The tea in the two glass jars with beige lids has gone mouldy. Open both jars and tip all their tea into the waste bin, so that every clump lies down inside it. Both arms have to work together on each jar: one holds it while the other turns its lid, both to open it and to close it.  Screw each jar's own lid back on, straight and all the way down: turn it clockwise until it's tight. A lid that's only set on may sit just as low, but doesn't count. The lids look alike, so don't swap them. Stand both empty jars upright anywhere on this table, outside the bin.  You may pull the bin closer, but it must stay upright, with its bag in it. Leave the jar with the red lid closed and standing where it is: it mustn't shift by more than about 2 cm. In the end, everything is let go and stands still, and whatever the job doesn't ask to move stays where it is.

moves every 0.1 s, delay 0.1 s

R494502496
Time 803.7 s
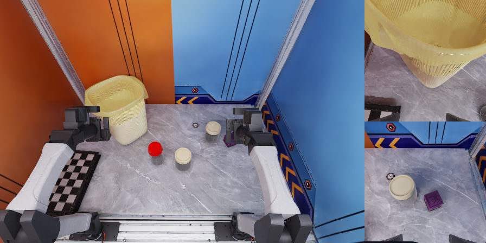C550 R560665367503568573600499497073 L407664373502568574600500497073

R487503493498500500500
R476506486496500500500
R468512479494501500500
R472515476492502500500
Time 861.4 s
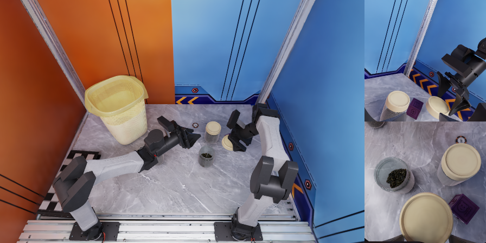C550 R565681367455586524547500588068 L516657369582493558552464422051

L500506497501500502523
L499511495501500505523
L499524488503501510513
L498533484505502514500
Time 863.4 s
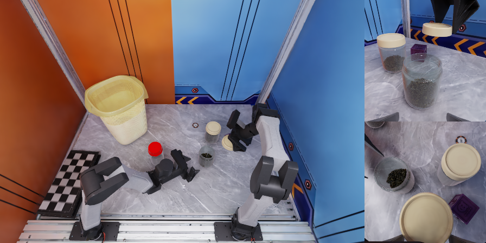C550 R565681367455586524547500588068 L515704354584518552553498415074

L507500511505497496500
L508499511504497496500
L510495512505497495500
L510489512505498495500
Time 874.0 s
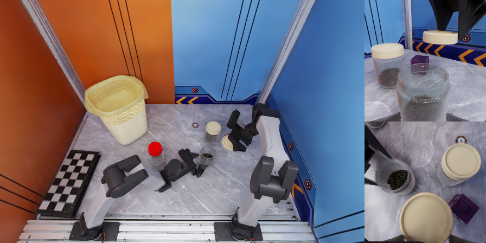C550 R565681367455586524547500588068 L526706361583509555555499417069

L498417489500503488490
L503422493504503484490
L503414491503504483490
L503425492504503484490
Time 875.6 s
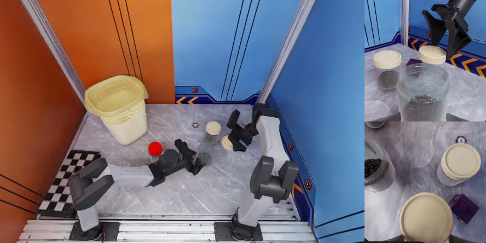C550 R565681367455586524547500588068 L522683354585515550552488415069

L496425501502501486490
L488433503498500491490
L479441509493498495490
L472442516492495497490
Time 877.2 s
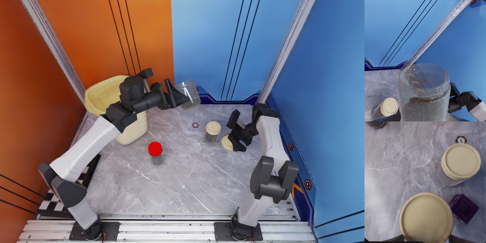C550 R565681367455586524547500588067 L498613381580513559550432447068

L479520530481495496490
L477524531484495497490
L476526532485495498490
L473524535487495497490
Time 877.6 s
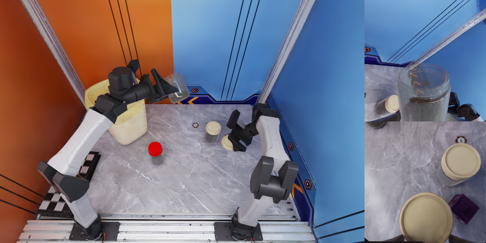C550 R565681367455586524547500588067 L488614387576519562551423461068

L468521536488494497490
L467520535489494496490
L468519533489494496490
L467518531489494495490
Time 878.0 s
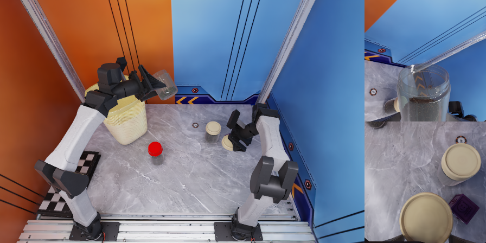C550 R565681367455586524547500588067 L474614396571523567551418474068

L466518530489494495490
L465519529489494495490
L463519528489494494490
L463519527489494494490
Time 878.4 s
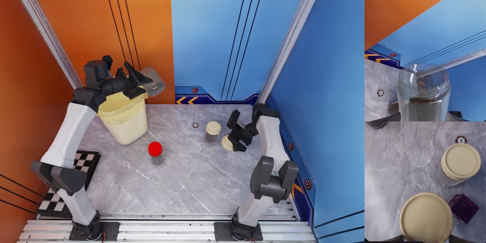C550 R565681367455586524547500588067 L462614401567525570549414484068

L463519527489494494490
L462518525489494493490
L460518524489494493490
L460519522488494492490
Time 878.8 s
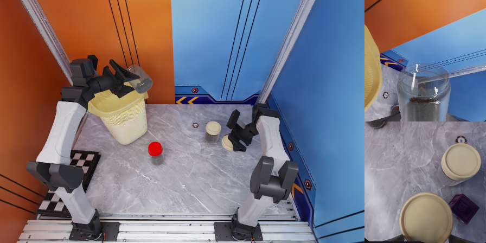C550 R565681367455586524547500588067 L447614405561527575545411496068

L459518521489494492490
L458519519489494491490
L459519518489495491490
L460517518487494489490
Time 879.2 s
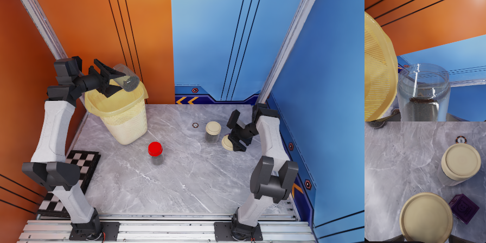C550 R565681367455586524547500588067 L434614407557528577539408505068

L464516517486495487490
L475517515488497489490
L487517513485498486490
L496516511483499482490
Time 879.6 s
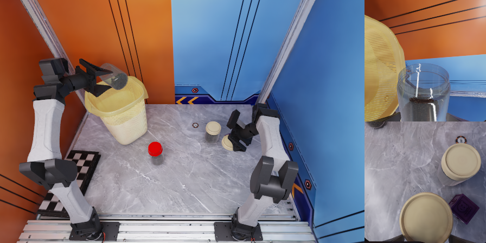C550 R565681367455586524547500588067 L424612408554530579528405516068

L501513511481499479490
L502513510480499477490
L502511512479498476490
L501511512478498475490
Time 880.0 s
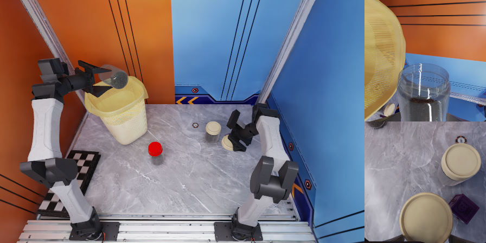C550 R565681367455586524547500588067 L426610407558531575512405529068

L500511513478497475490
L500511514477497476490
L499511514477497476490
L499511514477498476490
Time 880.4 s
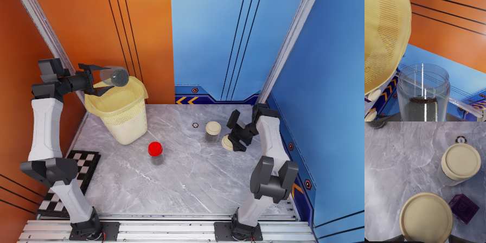C550 R565681367455586524547500588067 L428607406562531572492411545068

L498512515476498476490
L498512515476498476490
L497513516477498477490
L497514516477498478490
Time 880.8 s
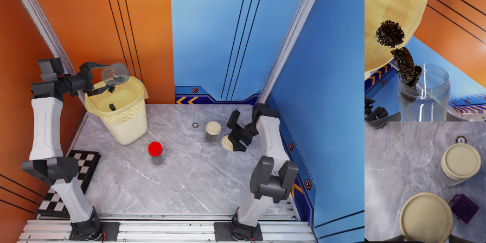C550 R565681367455586524547500588067 L429605405566531568474424559068

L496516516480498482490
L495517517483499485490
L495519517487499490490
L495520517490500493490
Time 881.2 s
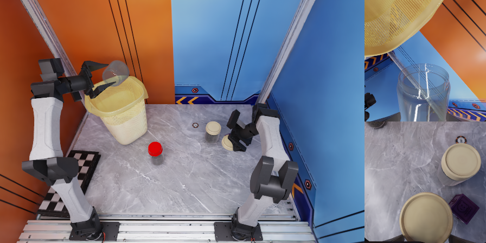C550 R565681367455586524547500588067 L429603405569530566463436568068

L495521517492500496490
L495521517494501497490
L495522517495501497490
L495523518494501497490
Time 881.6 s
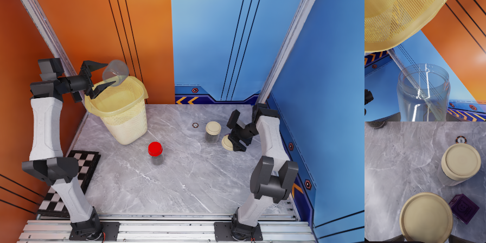C550 R565681367455586524547500588067 L429603405569530566462438569068

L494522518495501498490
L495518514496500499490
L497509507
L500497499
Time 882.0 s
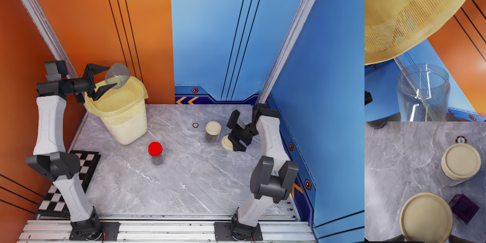C550 R565681367455586524547500588067 L427610411570534563460445573068

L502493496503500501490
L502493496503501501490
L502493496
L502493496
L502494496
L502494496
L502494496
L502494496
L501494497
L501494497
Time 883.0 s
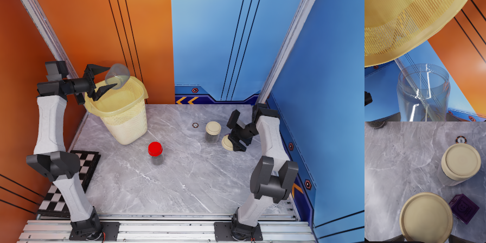C550 R565681367455586524547500588067 L427610410570533563461444573068

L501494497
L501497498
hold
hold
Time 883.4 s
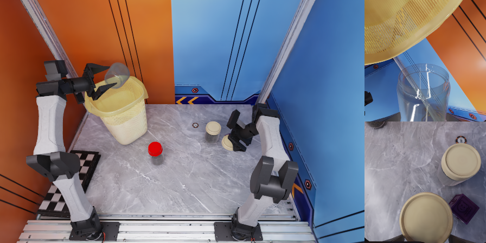C550 R565681367455586524547500588067 L427609410570532563461442572068

hold
L500500499502500501490
L500501499503500503490
L499504499508501508490
L498508501511501513490
L497513504514502516490
L496517507515501519490
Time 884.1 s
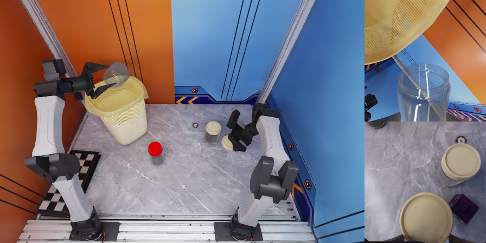C550 R565681367455586524547500588067 L428607408570530565469431566068

L494519508516501521490
L493520509517500522490
L492520509518500523490
L492520509517500523490
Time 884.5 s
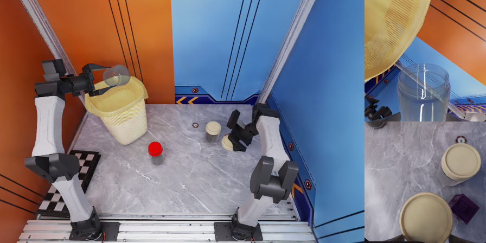C550 R565681367455586524547500588067 L428610408567531568488415551068

L491519510518500523490
L490518511518500523490
L489519511517499524490
L489519512517499524490
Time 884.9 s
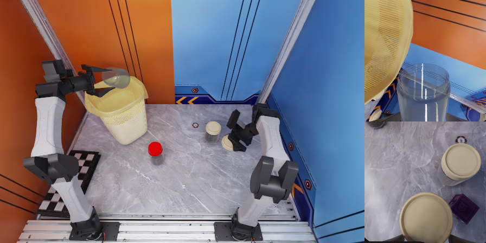C550 R565681367455586524547500588067 L427612408564530571505407536068

L492519511516499524490
L496518511516500523490
L511517509516502522490
L527515507515504520490
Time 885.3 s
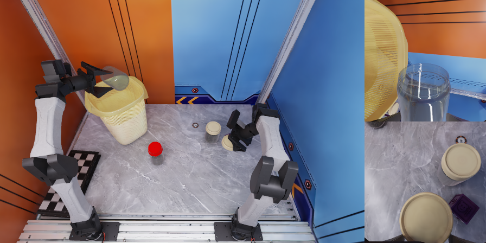C550 R565681367455586524547500588067 L425615410559530575525405518068

L527512506511503515490
L531509505510503512490
L529509506509501510490
L534510506509501510490
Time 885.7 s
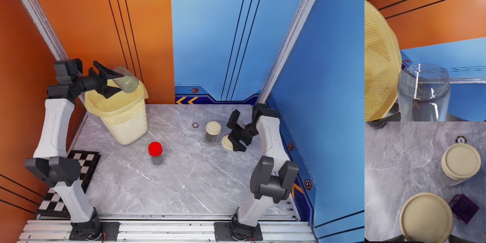C550 R565681367455586524547500588067 L437616408563529572537407504068

L524509508507500508490
L527508505507500508490
L527508504508500508490
L533509502509501509490
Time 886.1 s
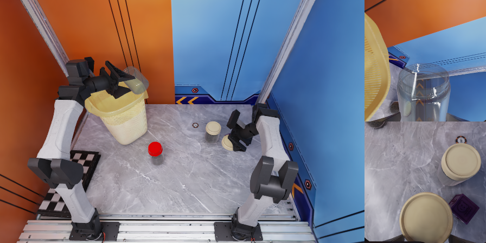C550 R565681367455586524547500588067 L448617406566527570543410495068

L539508500510502509490
L542506498511502508490
L540506497511502508490
L523505503508499506490
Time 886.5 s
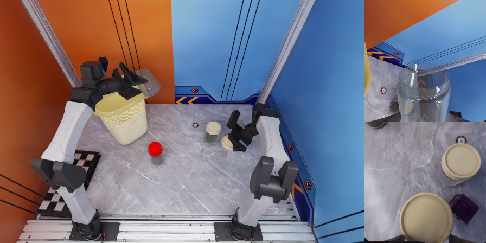C550 R565681367455586524547500588067 L464618401571525566548414482068

L522504502509498506490
L524504500510498506490
L531504497511499506490
L525503499508499504490
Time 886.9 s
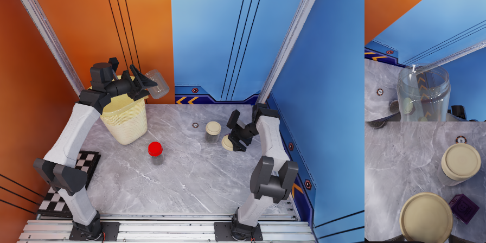C550 R565681367455586524547500588067 L474618397573523564551419471068

L527506497509499504490
L526509497510499504490
L529512496511498505490
L532518495511499505490
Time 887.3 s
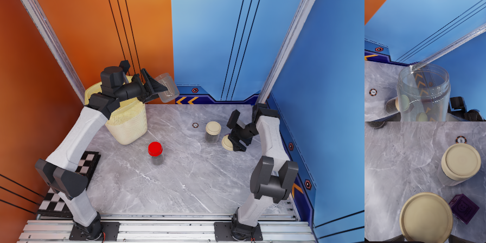C550 R565681367455586524547500588067 L483619392576521562551423463068

L532522494512499504490
L528525495512498503490
L525527497513496502490
L524525498514496501490
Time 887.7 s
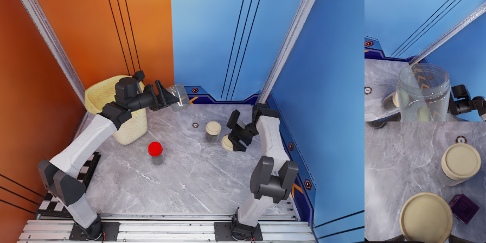C550 R565681367455586524547500588067 L495630384579519558552429453068

L524524496515496501490
L516511501513495499490
L515510500513495499490
L516511498514495498490
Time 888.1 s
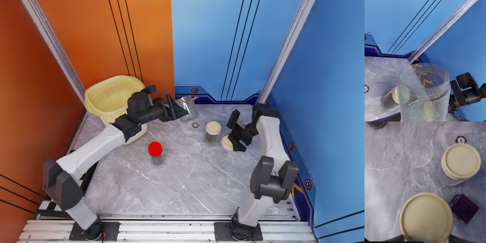C550 R565681367455586524547500588067 L502638380581516557552434445068

L520519493514496498490
L516516496510496499490
L515520496511496500490
L513521499513495500490
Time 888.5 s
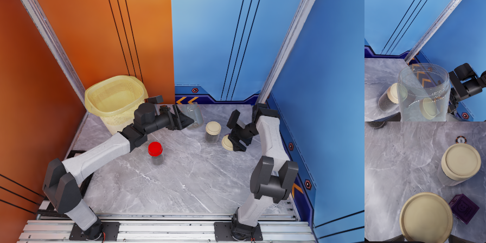C550 R565681367455586524547500588067 L508643375583512555550439439068

L514530497514495501490
L516537493514497503490
L515539494515498504490
L514541497516497504490
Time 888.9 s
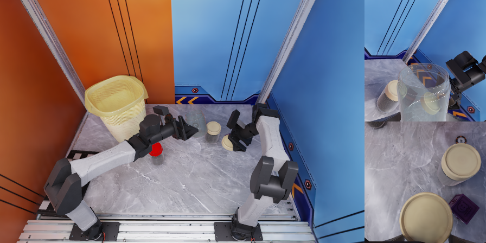C550 R565681367455586524547500588067 L513653368584507553549449429068

L509533504512495503490
L510540504511495504490
L511548503512496505490
L512557499513496507490
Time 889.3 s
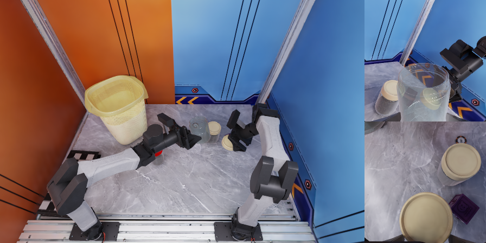C550 R565681367455586524547500588067 L516660365586501552548460422068

L509552500509496506490
L508552499509496507490
L507548500512496505490
L508551499514496505490
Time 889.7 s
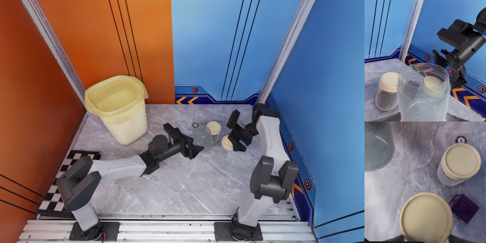C550 R565681367455586524547500588067 L519670363587502550548469418068

L506560500515495507490
L503564502515494508490
L499560505515493508490
L495557510515491506490
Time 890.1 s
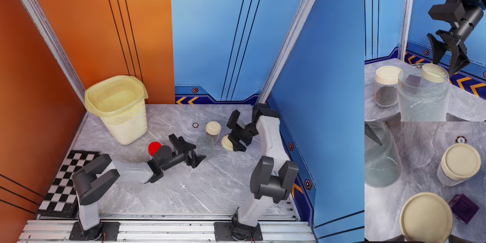C550 R565681367455586524547500588067 L522686360588501548548484413068

L492554513515491505490
L491542512512491503490
R494500499499498500490 L490538509508492503490
R489500499499496500490 L489544506504493505500
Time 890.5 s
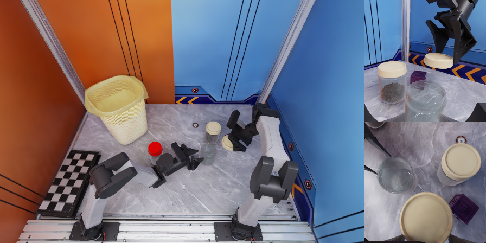C550 R565681367455586524547500588067 L523691363586492550550497413056

R474500497500491500490 L489557504499493507495
R500500500500500500490 L500500500500500500505
R500500500500500500490 L500500500500500500500
R507500500 L500497500
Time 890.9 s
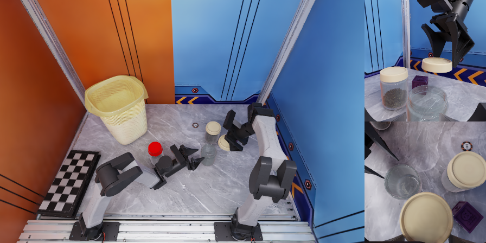C550 R562681367455586522544500590067 L523690363586486549550500413051

L499509502
L497522501496498505500
L496525501495498506500
L496525501495498506500
